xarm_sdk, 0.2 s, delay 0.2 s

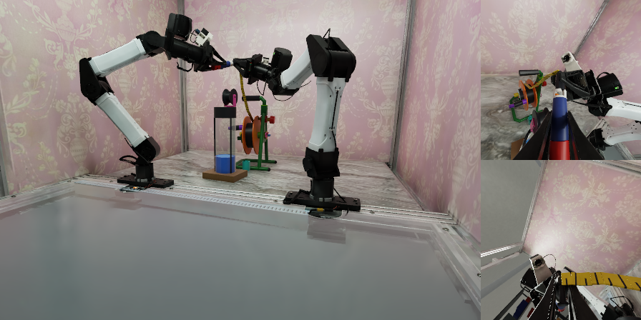R 243 50 438, 9 93 36, 41 30 -86, 15. L 182 84 425, 77 -61 -21, -50 -77 41, 22. Camera -796 -343 273, 92 33 -19, 34 -94 0
right.set_servo_cartesian([243.3, 49.9, 438.2, -67.3, -20.6, -14.1])
right.set_gripper_position(138)
left.set_servo_cartesian([182.0, 83.5, 425.3, 117.5, -62.7, 26.7])
left.set_gripper_position(198)

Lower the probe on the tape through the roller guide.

right.set_servo_cartesian([246.5, 51.1, 434.2, -67.6, -19.9, -14.5])
right.set_gripper_position(0)
left.set_servo_cartesian([183.7, 84.3, 417.0, 122.0, -63.7, 22.7])
left.set_gripper_position(3)
